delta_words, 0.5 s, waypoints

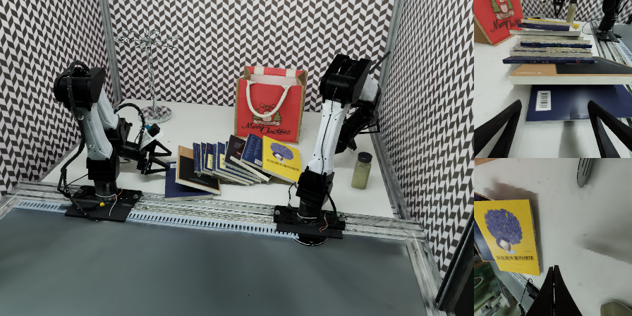R 307 671 1132, -52 85 9, 85 53 -2, 0. L -226 684 1104, 94 34 7, 8 -2 -100, 93. Camera 733, 1 52 85, 100 -1 0

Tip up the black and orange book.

R left 32 down 21 away 8 tipaway 3 ccw 2 tipleft 10 L right 0 open 1
